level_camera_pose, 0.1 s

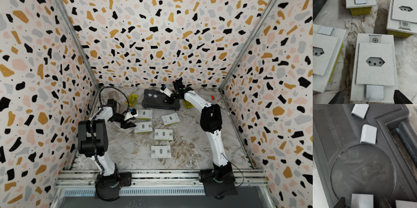R 98 797 658, -54 77 32, 50 -1 86, 40. L -126 779 439, 74 66 12, 19 -3 -98, 55. Camera 882, 2 79 61, 100 -3 0
R525699415446577532550499586040 L468695360574566512519497402055

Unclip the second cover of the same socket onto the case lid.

R525700415445577533551500586040 L467697358572569509510501401056
